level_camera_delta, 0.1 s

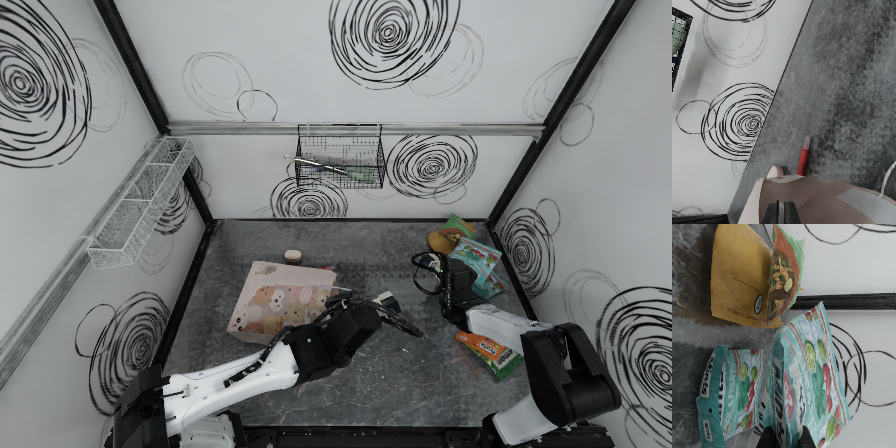R 386 748 499, 50 38 78, 31 -92 25, 10. L 44 639 349, 21 43 88, 39 79 -48, 4. Camera 892, 0 74 67, 100 -1 0

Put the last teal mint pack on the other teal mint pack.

R534515503497525499497 L502500498499501498496
